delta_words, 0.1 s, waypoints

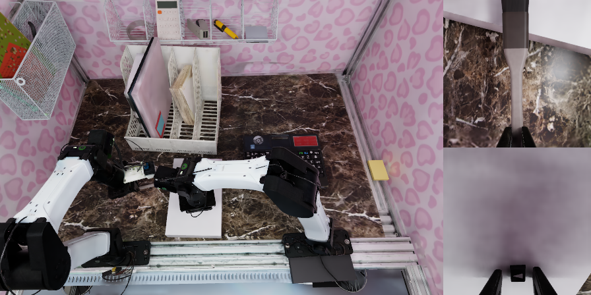R -88 823 257, 0 100 0, 99 0 17, 29. L -286 784 306, 31 95 6, 24 -2 -97, 10. Camera 875, -2 87 50, 100 2 0

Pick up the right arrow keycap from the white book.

R right 1 down 3 cw 1 tipright 1 open 1 L right 0 tipaway 0 close 10
